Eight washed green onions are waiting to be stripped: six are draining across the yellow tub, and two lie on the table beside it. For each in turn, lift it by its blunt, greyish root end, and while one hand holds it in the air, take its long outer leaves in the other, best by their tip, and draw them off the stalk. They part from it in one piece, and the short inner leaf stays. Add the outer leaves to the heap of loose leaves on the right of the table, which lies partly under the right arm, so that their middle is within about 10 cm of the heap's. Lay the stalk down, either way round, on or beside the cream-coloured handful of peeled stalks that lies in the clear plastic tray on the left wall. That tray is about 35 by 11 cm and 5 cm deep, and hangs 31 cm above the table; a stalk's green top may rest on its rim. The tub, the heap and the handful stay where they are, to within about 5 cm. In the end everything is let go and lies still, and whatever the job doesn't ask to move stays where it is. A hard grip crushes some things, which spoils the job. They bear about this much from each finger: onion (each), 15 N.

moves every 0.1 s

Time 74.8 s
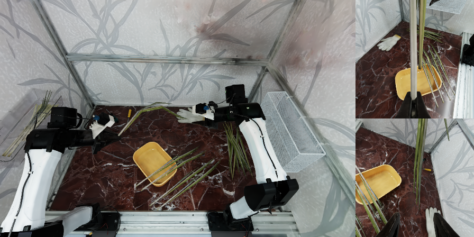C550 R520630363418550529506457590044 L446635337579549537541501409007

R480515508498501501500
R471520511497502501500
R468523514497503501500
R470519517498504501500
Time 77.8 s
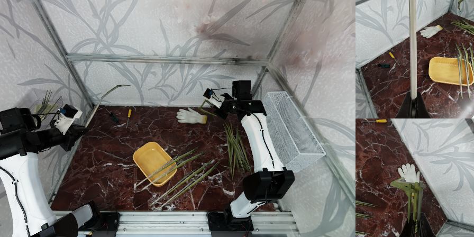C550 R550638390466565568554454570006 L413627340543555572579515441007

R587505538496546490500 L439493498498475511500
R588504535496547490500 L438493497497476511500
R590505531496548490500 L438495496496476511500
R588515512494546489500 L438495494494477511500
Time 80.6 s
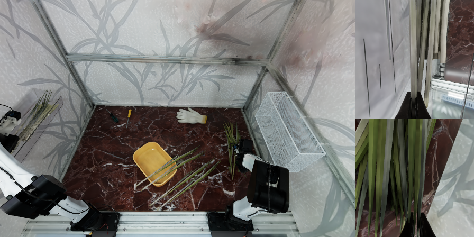C550 R610713345556580521575440526006 L347634324458587526590544496007

R503499497 L500505500
R502498499 L500503500
R501498500
R501498500
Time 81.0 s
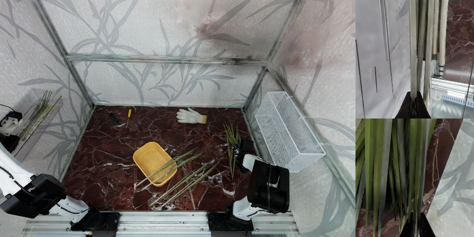C550 R611713344557580520575440527006 L347635324459588525590543495007

hold
hold
hold
hold
R498494501501499501539 L503494501503501502515
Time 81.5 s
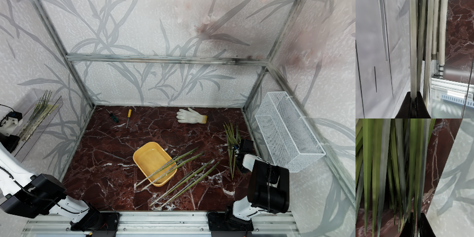C550 R611713344557580520575439527015 L347635324459588525590543495009

R496490501501498501539 L505488501505502503515
R491477502502494504521 L515471503513505506509
R486468503501490506500 L524455505521508509500
R476453507503484510500 L550452507528509506500
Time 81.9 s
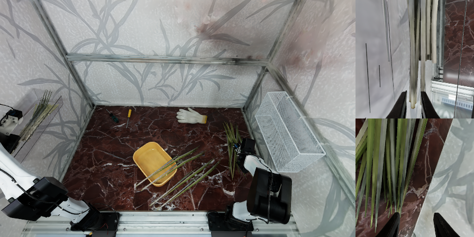C550 R609705344555579525574439528044 L351630325458584534589546495021

R468443510503479512500 L570457509531511501500
R455441510503473516500 L585479510527511493500
R446445507502470518500 L589496512523511487500
R435453506500466520500 L585516510515512485500
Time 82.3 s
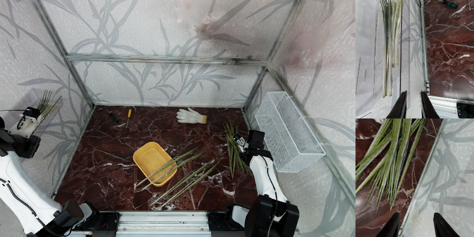C550 R601684348541580544573443538044 L377626325468576557589544492021

R427458506500463521500 L579526506509512485500
R422461507501462522500 L571536500501513488500
R420461507502461522500 L564542496496513491500
R419459507504461522500 L557548493492512494500
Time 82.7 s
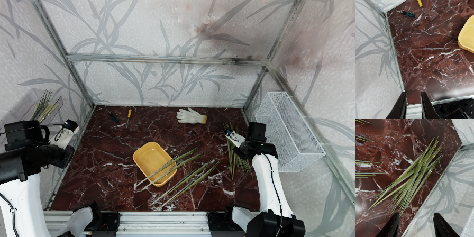C550 R582670353509582556564452560044 L404640324493581558589531467021

R419456507505461522500 L553551491489511496500
R419455508505461522500 L551552491489510497500
R418455508504461522500 L550551492489509497500
R419457507504461523500 L550552493490509496500
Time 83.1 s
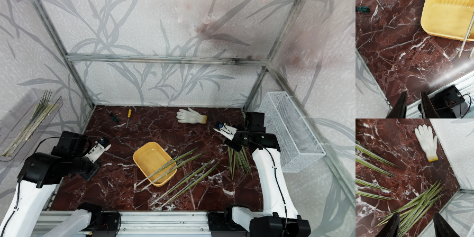C550 R561655358475576560547456576044 L425660318508591541578520440021

R419456505504461523500 L552551495490509495500
R422455504504462522500 L555552497490510495500
R423453503505462522500 L559553498489511494500
R430457501504465520500 L557550500491508493500
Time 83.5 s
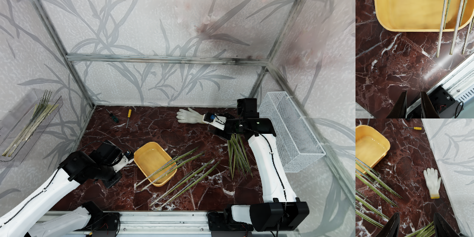C550 R540642363443565550526456586044 L441680314512597523565509424021

R437462498503468519500 L554546500494506492500
R447468496502473517500 L546537502498503491500
R455473495501477515500 L539531503500500491500
R466480494500482512500 L529520505501498492500
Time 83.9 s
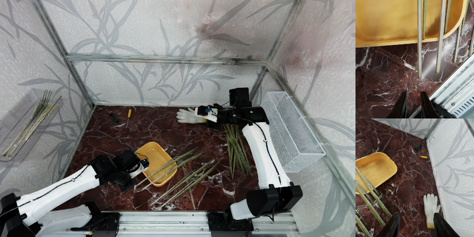C550 R526633365426555539512454588044 L453694312515598515559503419021

R474484494499486509500 L522513505502497493500
R481490493498490507500 L514504505502497494500
R486493493497492506500 L509501503501497495500
R488496493497493505500 L505500502500497497500
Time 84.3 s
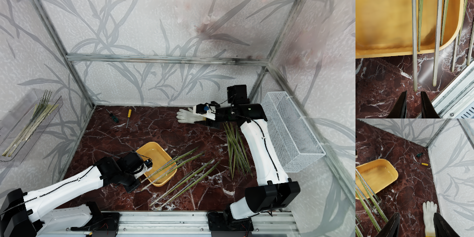C550 R523630365422552535508454588044 L456696313519597517560502420021

R489497494497494505500 L503500500500497498500
R490497495497494504500 L502500499
R490497496497495504500
R491497496498495504500
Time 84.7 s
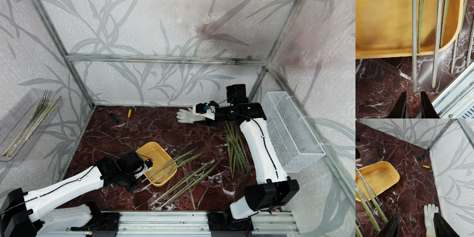C550 R522630364420551532507455589044 L457696313519597517561502421021

R494498496499497503500
R497499497
hold
hold
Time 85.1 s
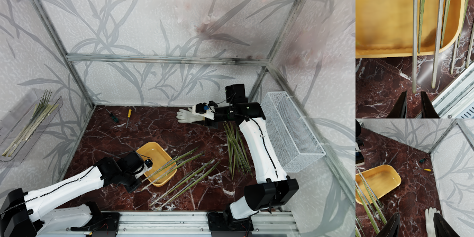C550 R520629363418549530506456590044 L457696313519597517562502422021

hold
hold
L502506501
L503512502
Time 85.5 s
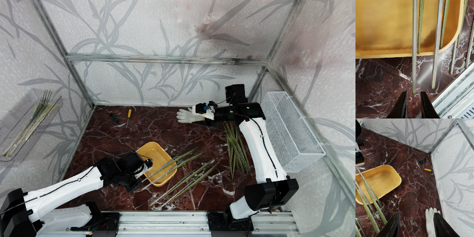C550 R520630363418549529506456590044 L457697313520596517562501421021

L506524504
L509531506
L509529507500501499500
L509521507
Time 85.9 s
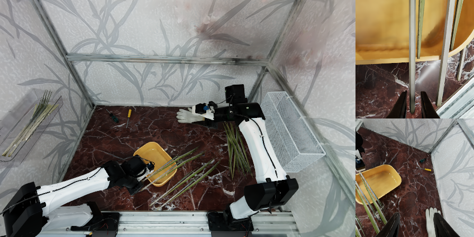C550 R520630364418549529506456590044 L458706313519597516562501421021

L509508508502501497500
L506503507
L503500504
L501500502
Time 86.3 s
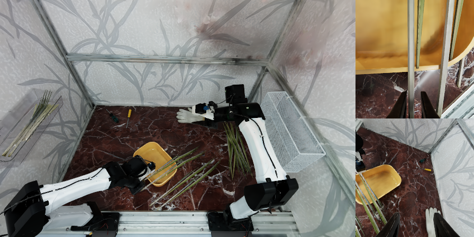C550 R520630364418549529506456590044 L460707315522596517561500421021

L500500501499500501486
L499501502500500501486
L499501502500500501494
L499501501
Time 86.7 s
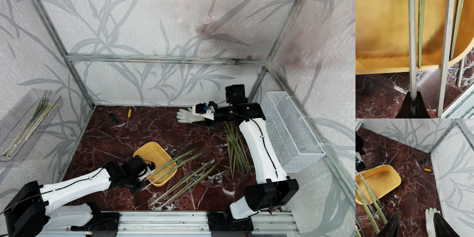C550 R520630363418549530506456590044 L460707314522596517561500421006

L499500502
L499501502
L500494502501501500508
L500487502502502498500
L501468504505504494500
L501449506508506489500
L501425512512508482500
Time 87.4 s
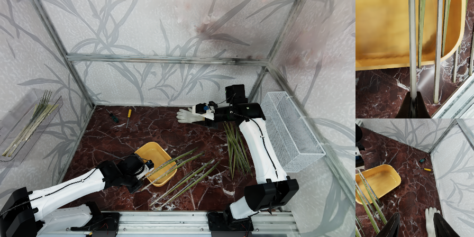C550 R520630363418549530506456590044 L459698316528594521559500420006

L498413514514510479500
L492410516515512479500
L489412516514514479500
L486417518513515479500
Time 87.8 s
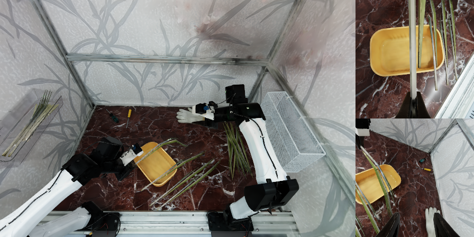C550 R520630363418549530506456590044 L455670325549580535557501418006

L485418519514517478500
L487424517513518478500
L490430516513518478500
L496442510511518480500
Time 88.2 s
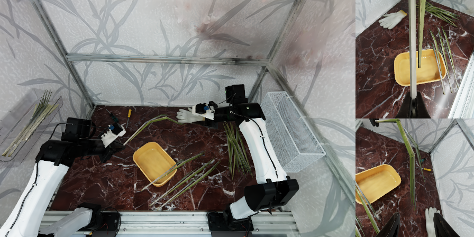C550 R520630363418549530506456590044 L446648335565564541553501415006

L499449506510516482500
L503460500509514486500
L504468497507511489500
L505479494505509492500
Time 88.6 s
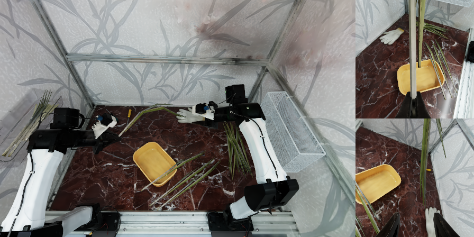C550 R520630363418549530506456590044 L444639338575554538545501411006

L505485494504506494500
L505489495503504495500
L504490496503503496500
L503490497503503497500
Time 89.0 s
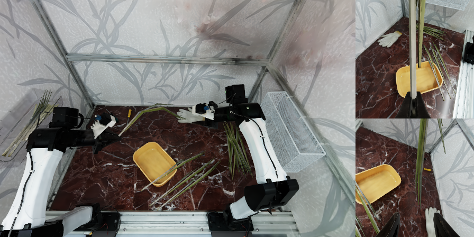C550 R520630363418549530506456590044 L445638338577552537543500410006

L503491497503503497500
L502492497503502497500
L501494498502501498500
L501495499
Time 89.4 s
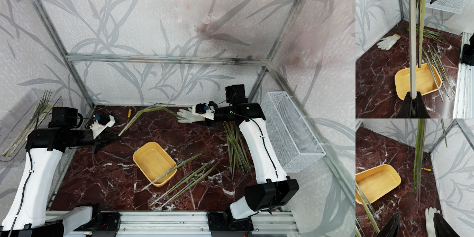C550 R520630363418549530506456590044 L445636337579549536541500409006

L500497499
L500498499
hold
hold
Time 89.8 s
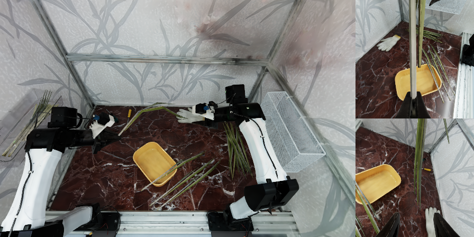C550 R520630363418549530506456590044 L446635337579549536541501409006

hold
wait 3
R496503502
R492506504
R481515509499501500500
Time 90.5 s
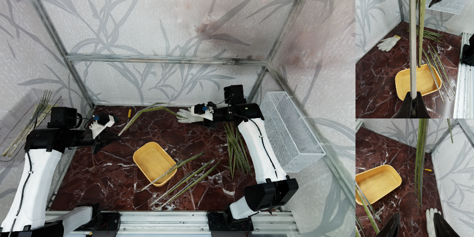C550 R519631363418550529505457590044 L446635337579549536541501409006

R474521514498502500500
R472522517
R474520520500503501500
R481516521501504501500
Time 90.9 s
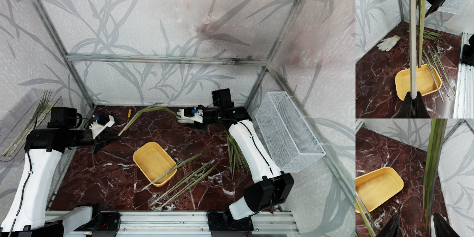C550 R510638365418551527504459591044 L446635337579549536541501409006

R486514520500504501500
R493508516500503500500
R497505513
R498504510500502500463
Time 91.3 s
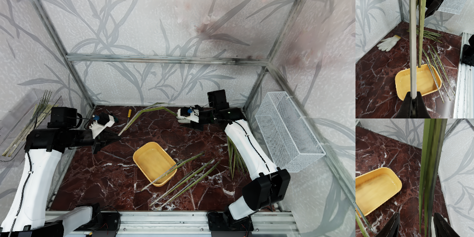C550 R508640367418551528506459591035 L446635337579549536541501409006

R498503508501502500463
R499503508501501500481
R499503507
R499504506
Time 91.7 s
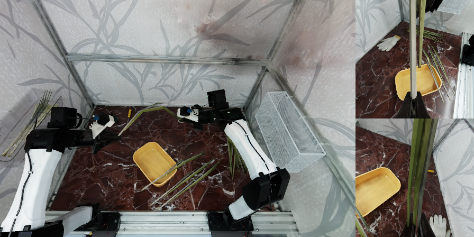C550 R507640368419550529507459591006 L446635337579549536541501409006

R500503505
R500501503
hold
hold
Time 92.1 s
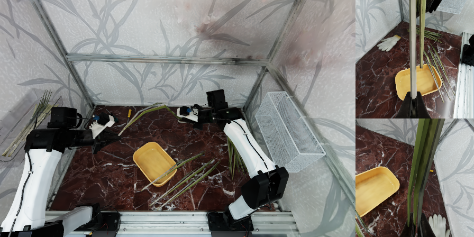C550 R507641369419550530507458591006 L446635337579549536541501409006

hold
hold
R506498502500502499500 L497500501500499501500
R512497505500505498500 L494499501500497501500
R528493513501511495500 L484497502500493502500
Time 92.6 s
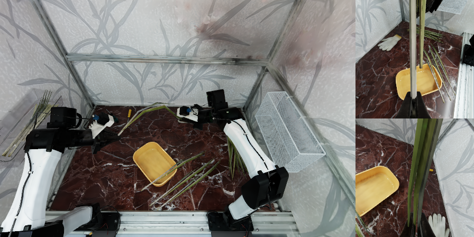C550 R508641370420551531508458590006 L445635337579549538543501410006

R542489519502516492500 L477494502501490504500
R562483528503525489500 L466490502502485506500
R574483532502530487500 L459487501503482508500
R582491535500535486500 L450486500503478509500
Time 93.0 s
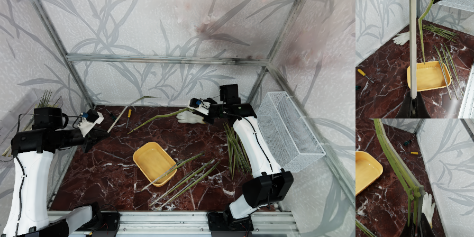C550 R526636379435556551526453584006 L433632339568552553558506419006

R585497536497539487500 L445487500502476510500
R585507536495542488500 L442488500501475510500
R586511537494544490500 L442489500500475510500
R587511537494546491500 L441490500499475511500
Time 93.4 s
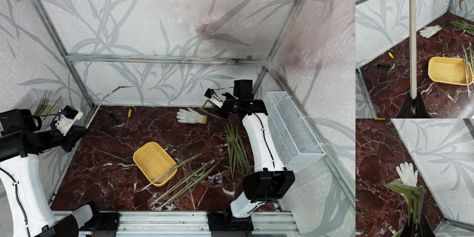C550 R552637390468565569552451570006 L414627340543555572579516440006

R589508537495547491500 L440491501498475511500
R589506536496548491500 L438492500497476511500
R590505533496548491500 L437493499496476511500
R589514517493547489500 L436493497494476511500
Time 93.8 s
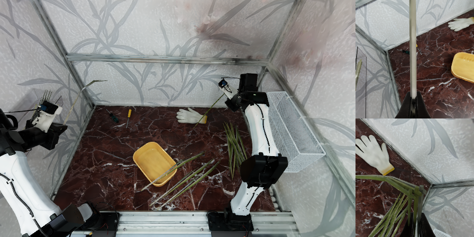C550 R577641403506569572574449543006 L395623340516558580590525464006

R588522501491546488500 L436493495493476511500
R571536468486539488500 L435493492492477511500
R557542446484531487500 L435494489491477511500
R541545429482523488500 L435495487489477511500
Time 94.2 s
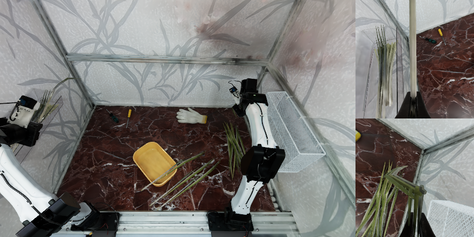C550 R596658395536579549580447526006 L375619338489563577593535485006

R533535424485518488500 L435496486488478511500
R530525428490515488500 L439502483485479511500
R529527432491514488500 L442508480483479510500
R527537438492512489500 L456518479480483507500
